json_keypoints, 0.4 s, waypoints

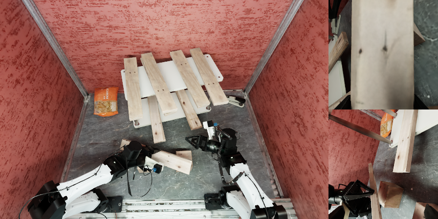R 253 -146 200, 45 85 -29, 27 -43 -86, 91. L 197 25 136, 31 -74 -60, -72 23 -65, 64. Camera -99 -18 1005, 56 0 -83, -3 -100 -2
{"right": {"points": [199.6, -248.0, 234.5, 238.0, -122.2, 248.1, 268.1, -170.3, 152.2]}, "left": {"points": [159.8, 113.7, 208.0, 166.2, 34.2, 109.1, 226.9, 15.3, 163.6]}}

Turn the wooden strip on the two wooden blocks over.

{"right": {"points": [187.2, -218.6, 229.5, 219.6, -95.2, 265.4, 235.2, -119.0, 156.4]}, "left": {"points": [167.9, 129.8, 224.9, 193.5, 29.9, 154.9, 222.4, 18.1, 214.5]}}
